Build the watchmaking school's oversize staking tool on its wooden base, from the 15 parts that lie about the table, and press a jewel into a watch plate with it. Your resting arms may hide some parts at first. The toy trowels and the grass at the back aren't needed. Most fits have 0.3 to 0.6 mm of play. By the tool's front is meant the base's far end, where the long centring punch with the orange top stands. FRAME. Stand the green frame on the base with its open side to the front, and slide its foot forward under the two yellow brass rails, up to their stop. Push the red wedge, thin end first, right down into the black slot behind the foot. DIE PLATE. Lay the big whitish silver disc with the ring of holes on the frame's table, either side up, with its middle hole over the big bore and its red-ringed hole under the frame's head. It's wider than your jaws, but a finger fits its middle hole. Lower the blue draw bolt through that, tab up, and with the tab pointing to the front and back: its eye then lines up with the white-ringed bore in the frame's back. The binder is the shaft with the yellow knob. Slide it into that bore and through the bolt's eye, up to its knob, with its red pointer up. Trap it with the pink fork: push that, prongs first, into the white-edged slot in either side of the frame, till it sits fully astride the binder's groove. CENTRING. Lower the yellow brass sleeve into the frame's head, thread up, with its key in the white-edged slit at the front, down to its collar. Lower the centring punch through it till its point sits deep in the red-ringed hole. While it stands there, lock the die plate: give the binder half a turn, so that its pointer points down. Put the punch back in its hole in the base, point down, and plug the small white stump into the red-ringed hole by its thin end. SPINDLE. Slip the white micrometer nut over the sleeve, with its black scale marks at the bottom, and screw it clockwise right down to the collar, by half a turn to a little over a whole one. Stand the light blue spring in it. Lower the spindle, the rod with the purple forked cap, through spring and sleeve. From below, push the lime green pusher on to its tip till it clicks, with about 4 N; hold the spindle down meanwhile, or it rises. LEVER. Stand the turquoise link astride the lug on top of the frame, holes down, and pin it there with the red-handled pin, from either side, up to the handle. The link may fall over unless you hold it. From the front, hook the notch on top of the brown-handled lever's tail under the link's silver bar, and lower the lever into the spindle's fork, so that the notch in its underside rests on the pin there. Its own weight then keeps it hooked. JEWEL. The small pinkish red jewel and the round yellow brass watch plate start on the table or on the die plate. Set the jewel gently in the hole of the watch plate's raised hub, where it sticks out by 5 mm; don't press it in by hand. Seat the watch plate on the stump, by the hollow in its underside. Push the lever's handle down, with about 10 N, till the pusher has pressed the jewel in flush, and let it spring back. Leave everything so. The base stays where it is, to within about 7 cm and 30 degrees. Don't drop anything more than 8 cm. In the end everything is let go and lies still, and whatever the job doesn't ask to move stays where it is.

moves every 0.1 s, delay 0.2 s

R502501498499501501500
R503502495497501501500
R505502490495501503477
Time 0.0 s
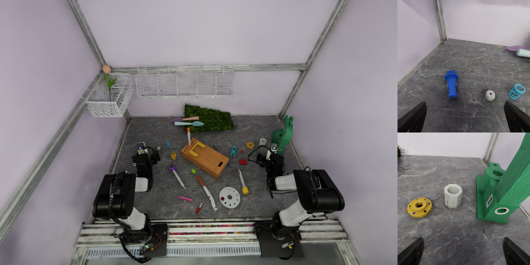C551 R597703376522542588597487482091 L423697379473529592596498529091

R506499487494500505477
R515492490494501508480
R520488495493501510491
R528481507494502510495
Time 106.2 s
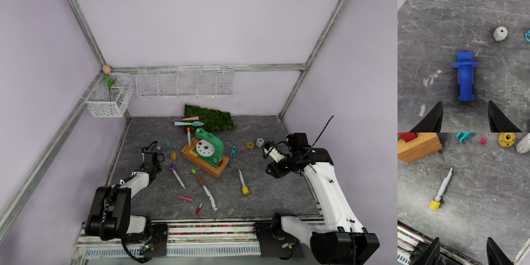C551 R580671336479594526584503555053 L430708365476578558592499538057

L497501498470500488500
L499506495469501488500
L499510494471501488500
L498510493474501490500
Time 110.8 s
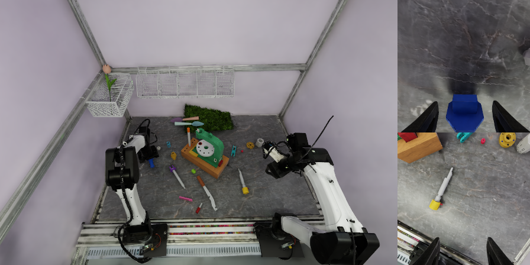C551 R580671336479594526583503555053 L425719375494599514591500542062

L501500499499501500488
L501500499499501500488
L501500499499501500488
L500500499500500500488
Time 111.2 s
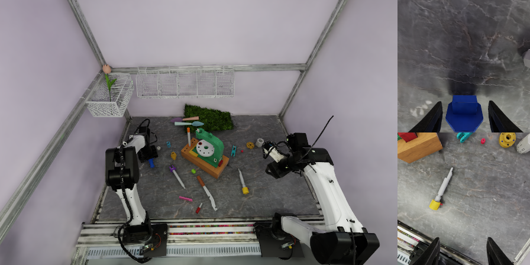C551 R580671336479594526583503555053 L425719375494599514591500542047

L500500499500500500488
L500500499500500500488
L500500499500500500488
L500500499500500500494
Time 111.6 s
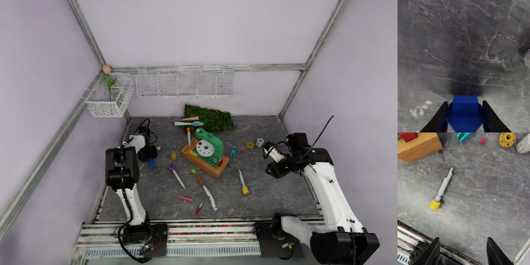C551 R580671336479594526583503555053 L425719375494599514591500542037

L500500499500500500494
L500500499500501500494
L500500499500500500504
hold
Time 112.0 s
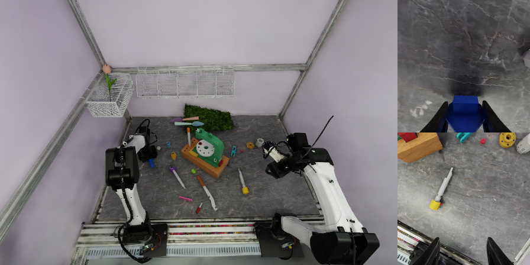C551 R580671336479594526583503555053 L425719375494599513591500542037

hold
L501493498499501499500
L501485497
L509473501504503499500
L516460506511506498500
L525451508519509498500
L533448508525512498500
L536452505528514498500
L536455506529514498500
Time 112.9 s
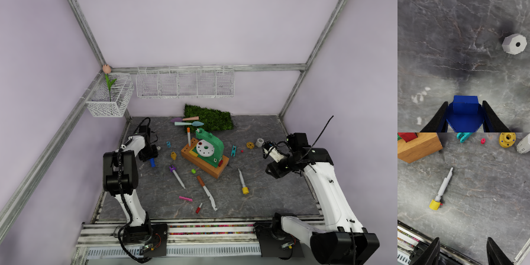C551 R580671336479594526583503555053 L433709372498597526594493535037

L534456507530514498500
L534454509531513498500
L535451510532513498500
L535449510532513497500
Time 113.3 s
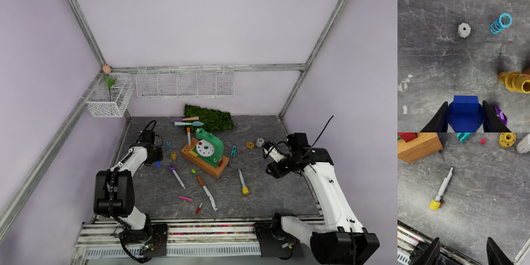C551 R580671336479594526583503555053 L442702368504590544597486521037

L535448510532513497500
L534448509532512497500
L535449508533512497500
L536448507533512497500
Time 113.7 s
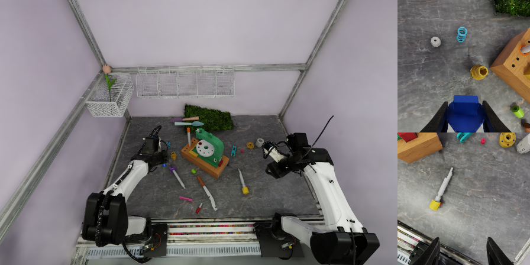C551 R580671336479594526583503555053 L453693366513577563598480503037

L535448507534512496500
L535446507535512496500
L534446506536511496500
L535445504536511496500
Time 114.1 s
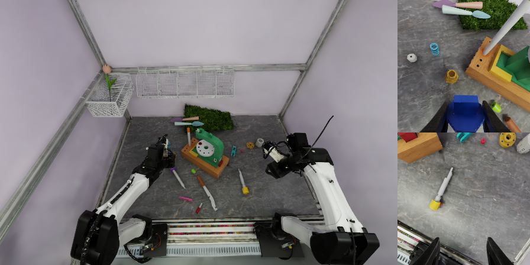C551 R580671336479594526583503555053 L465686363526560576596478484037

L534444503537510495500
L534442502537510494500
L533440500538510493500
L533438499538510492500
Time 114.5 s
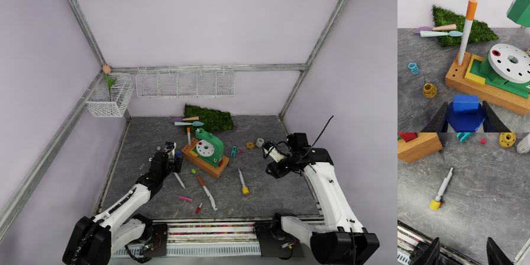C551 R580671336479594526583503555053 L478680359541538583591483463037

L522443502531506493500
L519446501529505493500
L518452500526505493500
L519459497524506494500
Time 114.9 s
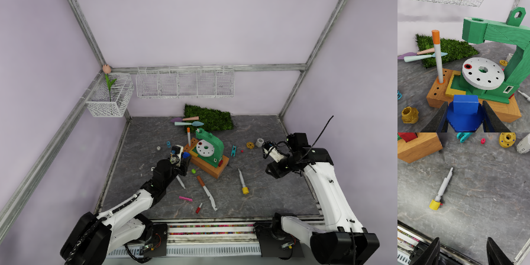C551 R580671336479594526583503555053 L486673358549520585587489452037

L514463498520504494500
L512463499519504494500
L511464498518503494500
L511469498516503495500
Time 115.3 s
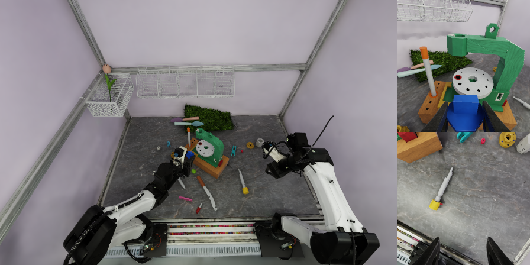C551 R580671336479594526583503555053 L491671356554509583584494446037

L510471498514503495500
L507474499512502495500
L505477499510502496500
L505481499508502497500
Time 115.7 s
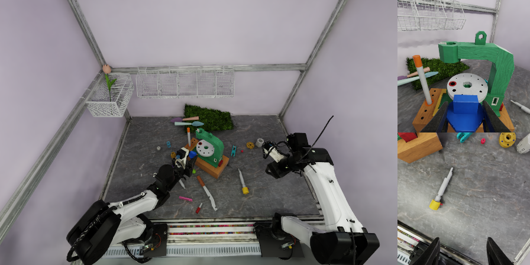C551 R580671336479594526583503555053 L493670355557504582582497443037

L505482499507502497500
L505482500507501497500
L504481500507501496500
L503479500507501496500
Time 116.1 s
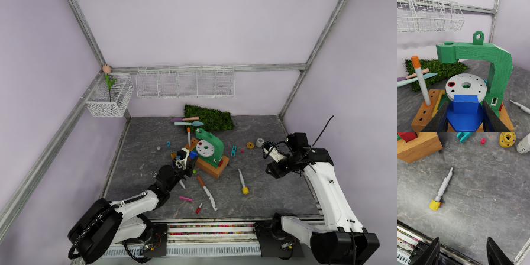C551 R580671336479594526583503555053 L494671355558504582582497442037

L502478501508500496500
L502478501508500496500
L502478501508500496500
L501480501507500496500
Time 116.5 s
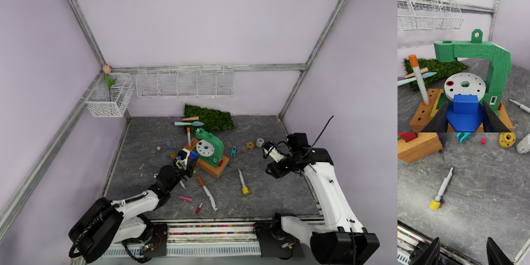C551 R580671336479594526583503555053 L495670355558503581581498442037

L501485501505500497500
L501489501503500498500
L501493501
L501495502
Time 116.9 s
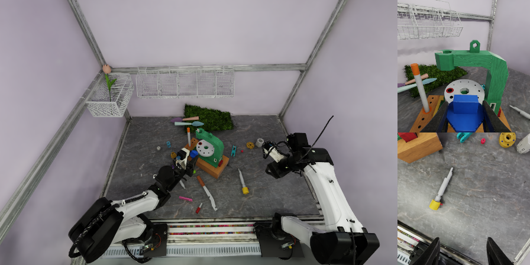C551 R580671336479594526583503555053 L495667355558498581581498442037

L501495502
L501496501
L500498501
hold
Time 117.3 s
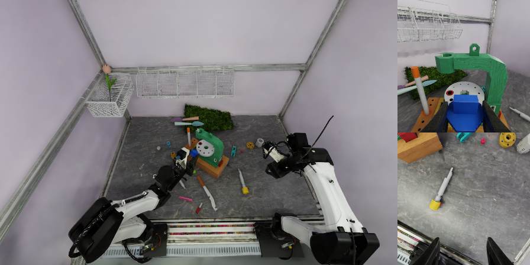C551 R580671336479594526583503555053 L495665355558497581581498442037

hold
L500500503
L501498505501499499500
L505499510
L508502513
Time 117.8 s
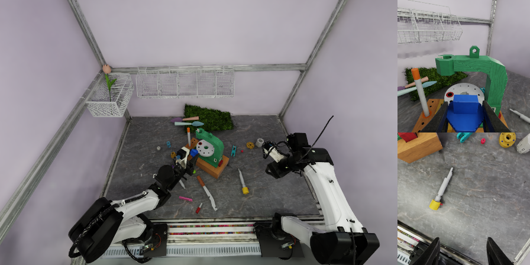C551 R580671336479594526583503555053 L496665356558496581581498442037

L510502517
L511501517
L512500518
L511501518501500499500
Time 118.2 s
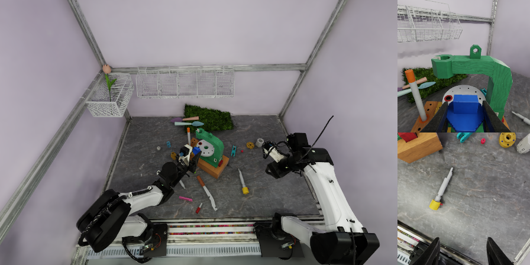C551 R580671336479594526583503555053 L499666360558497581581498442037

L510500517
L509501515
L508503512
L506506511
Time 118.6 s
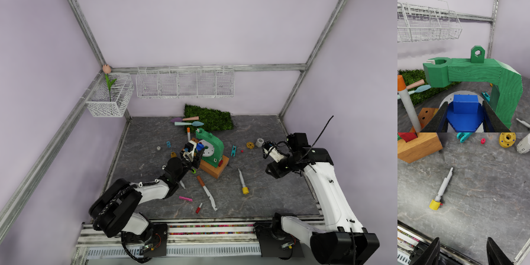C551 R580671336479594526583503555053 L503667366558497581581498442037

L503505507
L503504506
L502503506
L503503506
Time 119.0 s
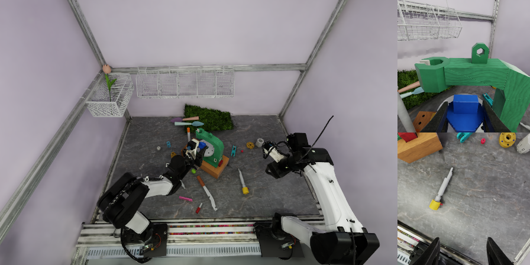C551 R580671336479594526583503555053 L505669368558497581581498442037

L503505506
L503506506500501500500
L502505506
L501505505
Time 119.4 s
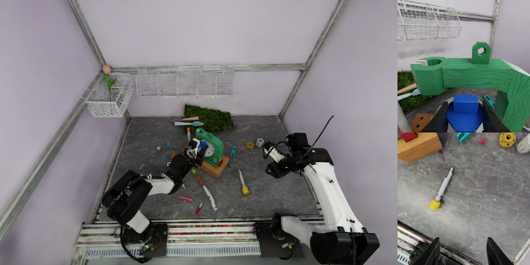C551 R580671336479594526583503555053 L506670370558497581581498442037

L500503503
L499503502
L499503502
L499503502
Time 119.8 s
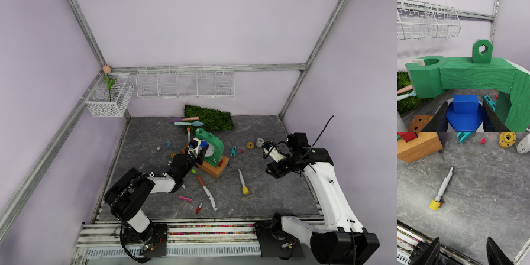C551 R580671336479594526583503555053 L507670371559496581581498441038

L499503502
L499503501
hold
hold
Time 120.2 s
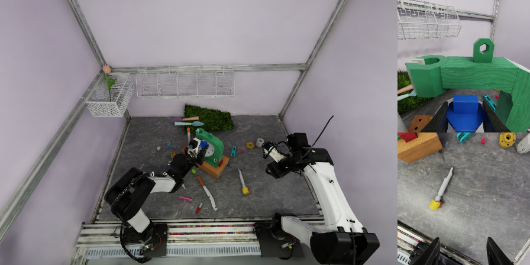C551 R580671336479594526583503555053 L507671371559497581581498441038

hold
hold
hold
hold
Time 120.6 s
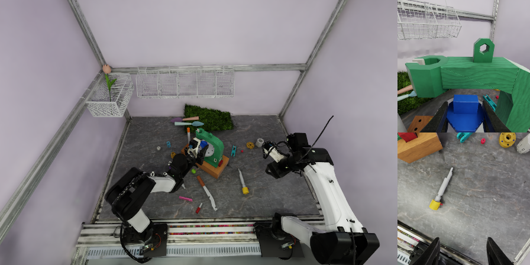C551 R580671336479594526583503555053 L507671371559496581581498441038

hold
L500502500498499500500
L499502500
L499502500
L500502502
L501502503
L503502505
L504501507
L505502508
L505503507
L505504507
L505504507
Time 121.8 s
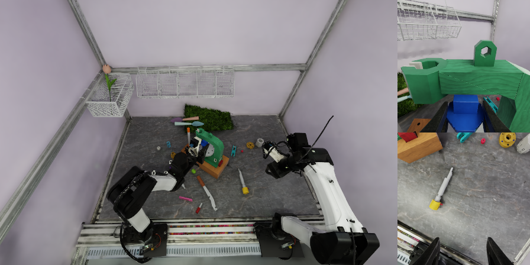C551 R580671336479594526583503555053 L508670373559496581581498441038

L505504507
L505503507
L505503507
L505503507
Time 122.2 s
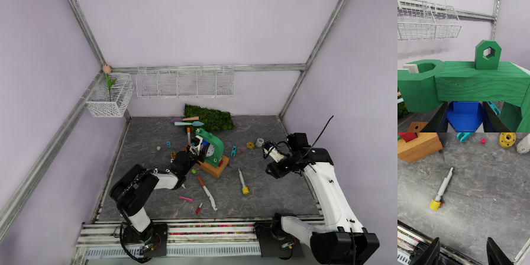C551 R580671336479594526583503555053 L509670375559496581581498441038

L503503505
L502503503
L501502502
L501502502
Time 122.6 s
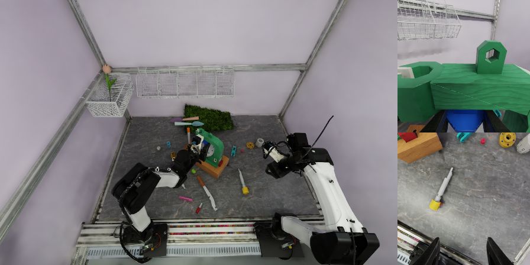C551 R580671336479594526583503555053 L510671376559496581581498441038

L501502502
L501502501
hold
hold
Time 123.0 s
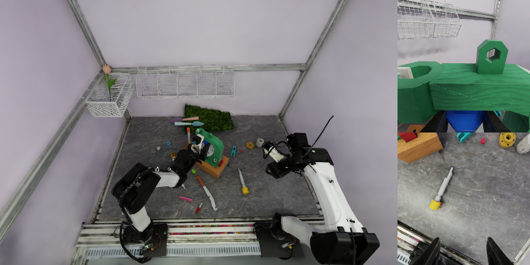C551 R580671336479594526583503555053 L511671377559497581581498441038

hold
L500500499
hold
L499499499
L499499499
L499500499
L500501499
L500502499
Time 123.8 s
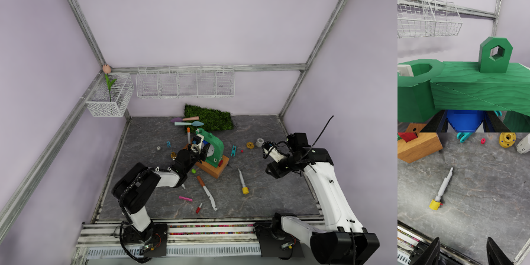C551 R580671336479594526583503555053 L510671377558498581581498442038

L500502499
L500503500
L500503499
L499503498
L498501497
L498501497
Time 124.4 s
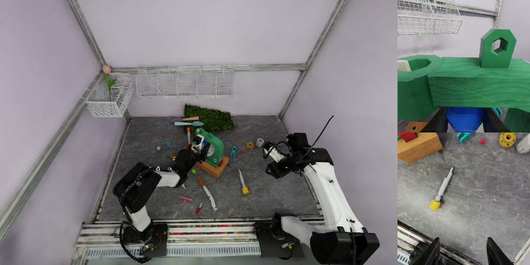C551 R580671336479594526583503555053 L511673377558499581581498442038

L498502497
L499504498
L499505499
L499506499
L499506498
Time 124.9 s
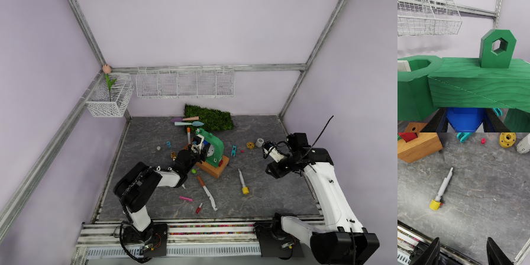C551 R580671336479594526583503555053 L511673377558498581581498442038

L498505497
L498503496
L497503495
L497504495
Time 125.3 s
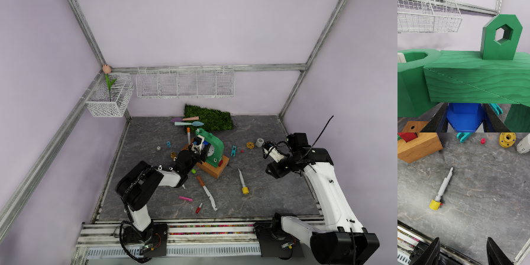C551 R580671336479594526583503555053 L511674378558499581581498442038

L498505496
L499506497
L499507498
L498506497
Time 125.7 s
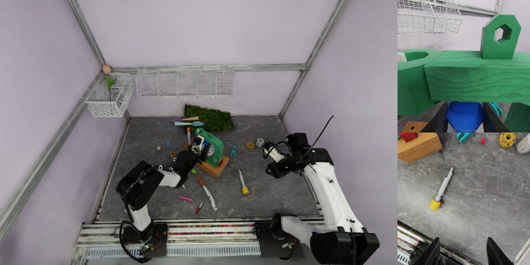C551 R580671336479594526583503555053 L511675378558498581581498442038

L497506496
L497507495
L497508494
L497509495
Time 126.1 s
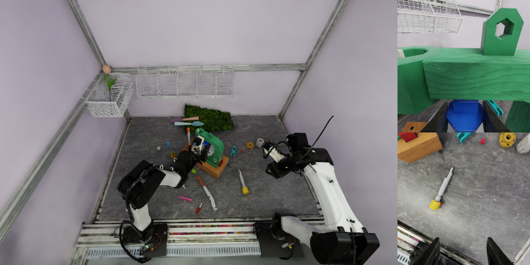C551 R580671336479594526583503555053 L511675378558497581581498442038

L498511496
L498511497
L498511496
L498511496
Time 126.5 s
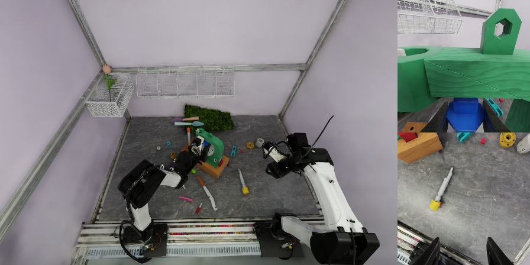C551 R580671336479594526583503555053 L511675378558496581581498442038

L498511496
L498511496
L498512496
L498511496
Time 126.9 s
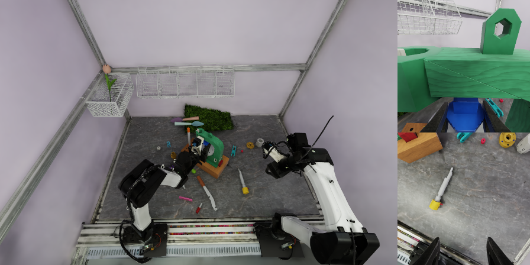C551 R580671336479594526583503555053 L511675377558495581581498442038

L499511497498501502500
L499510498497501503500
L500509500498500502500
L500506500
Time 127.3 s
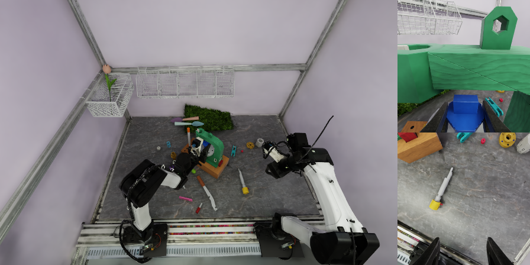C551 R580671336479594526583503555053 L510676377558496581581498442038

L500500500500500500500
L500500500
hold
hold
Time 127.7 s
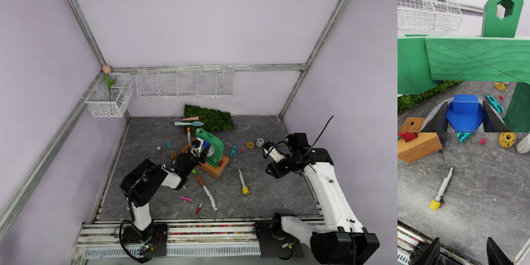C551 R580671336479594526583503555053 L510678377558497581581498442038

L500499500500500500527
L500499500500500500527
L500499500500500500516
L500496500
L500496500
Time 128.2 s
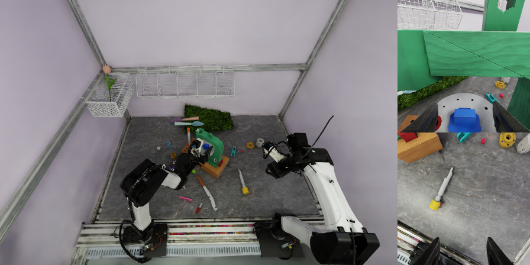C551 R580671336479594526583503555053 L510678377558498581581498442063

L500496500
L500496500
L500496500
L500496500
L500496500
L500497500
L500497500
L500497500
L500497500
L500497500
L500497500
L500497500
L500497500
L500497500
L500497500
L500497500
L500497500
L500497500
L500498500
L500498500
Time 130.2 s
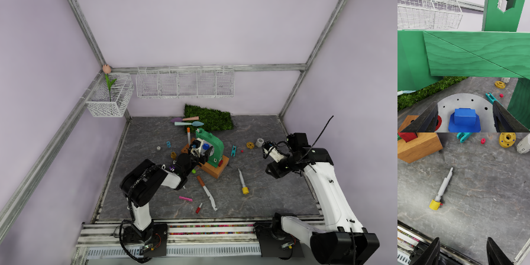C551 R580671336479594526583503555053 L510678377558498581581498442064

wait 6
R498503503503505500500 L498497497
R495505507507510500500 L496497492502501500500
R489516502511517501500 L490498483
R485523497514522503500 L486500475
R483527493516525504500 L483502471
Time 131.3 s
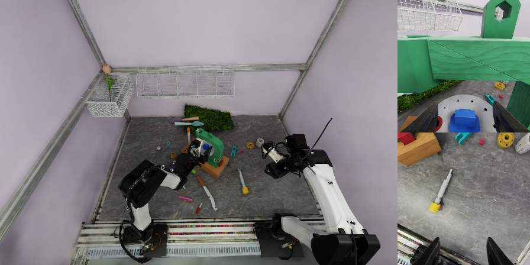C551 R577675335480593532587501550053 L508678374558497581581498442064

R484526495517527505500 L481502471500501500500
R491516503514522504500 L486502480
R493514505514523505500 L483507480497500502500
R492514505515523505500 L479511478495501504500
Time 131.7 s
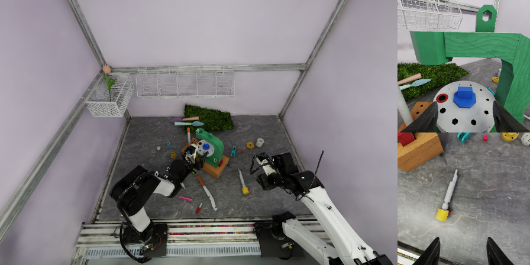C551 R569684328482588545593500537053 L502678366558498581581498442064

R484523499515521506500 L470516474491501506500
R484524498516522508500 L466518476488500508500
R487523502516522509500 L469520480487500509500
R487524503516522509500 L473524481486501510500
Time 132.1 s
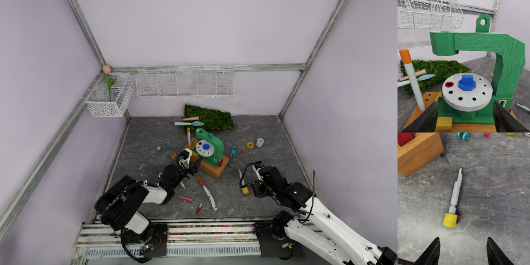C551 R563693324484584552596500530053 L494676359557500582582498443064

R491519506514519509500 L480530484485502510500
R494521502510513505500 L479532483484502510500
R497523498507509502500 L476530482484502510500
R499516499505506500500 L482528485486502508500
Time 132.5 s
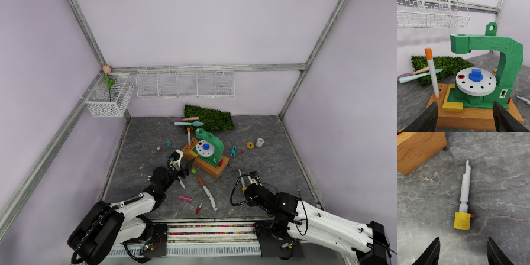C551 R559704321486579559598503519053 L484675354556508582583497444064

R500508502504505500500 L482526484486503508500
R501498508506506503500 L480529482485503509500
R502496508506505502500 L473525479485502510500
R503497507505504501500 L474520477486504509500
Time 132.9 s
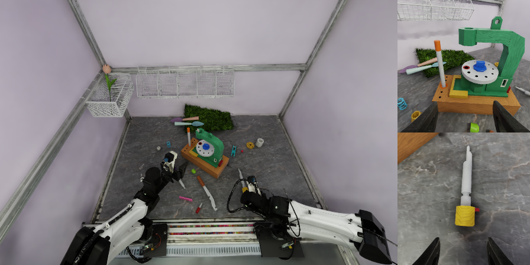C551 R558708319488580559598501519053 L476675350554515583584496446064

R504498506505504500500 L475521476484505509500
R504498505504503500500 L475518475484506508500
R503499503503502500500 L475512474485506507500
R501499502 L476509472486507506500
